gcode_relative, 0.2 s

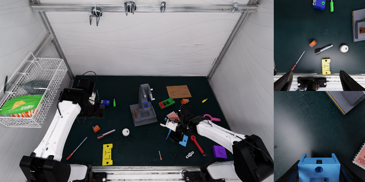R 233 -161 47, 17 35 -92, 89 -45 0, 66. L 259 274 226, 24 0 -97, 1 -100 0, 94. Camera -121 56 877, 64 -1 -77, -1 -100 1

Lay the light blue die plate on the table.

T1 G91 G1 X0.0 Y0.1 Z-0.5 A0.0 B0.0 C0.0 S52.0
